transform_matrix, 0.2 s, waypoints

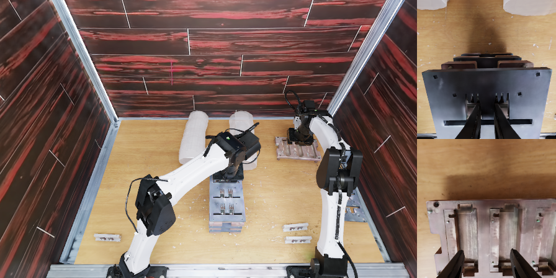R 524 -339 74, 25 -2 -97, -10 -100 0, 51. L 285 -2 172, 18 2 -98, 0 -100 -2, 12. Camera -111 57 890, 63 0 -78, 0 -100 -1
right matrix: 0.963 -0.099 0.251 0.524 -0.096 -0.995 -0.022 -0.339 0.252 -0.003 -0.968 0.074; gripper: 0.051
left matrix: 0.983 -0.001 0.182 0.285 -0.005 -1.000 0.020 -0.002 0.182 -0.020 -0.983 0.172; gripper: 0.012

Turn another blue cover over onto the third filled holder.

right matrix: 0.963 -0.095 0.252 0.523 -0.092 -0.995 -0.023 -0.340 0.253 -0.001 -0.967 0.057
left matrix: 0.984 0.001 0.180 0.284 -0.002 -1.000 0.018 -0.001 0.180 -0.018 -0.984 0.162; gripper: 0.000
